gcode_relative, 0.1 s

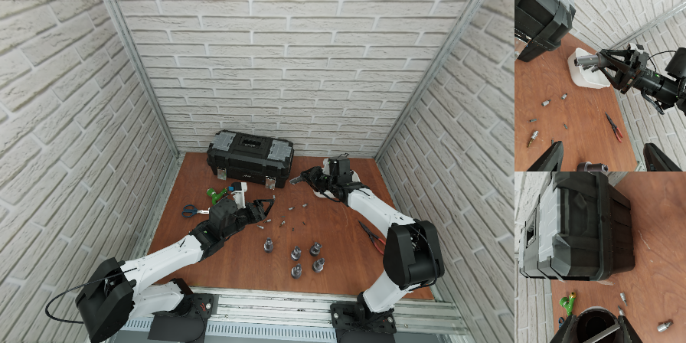R 462 -130 186, 64 52 -56, -18 -61 -77, 37. L 290 39 233, 67 -71 -24, -27 -52 81, 63. Camera -93 37 870, 64 5 -77, 6 -100 -1

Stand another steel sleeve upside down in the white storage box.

T1 G91 G1 X16.4 Y-14.9 Z1.6 A-6.9 B-1.4 C1.3 S0.0
T2 G91 G1 X-8.3 Y1.2 Z-2.2 A5.3 B-3.5 C-3.8 S61.6
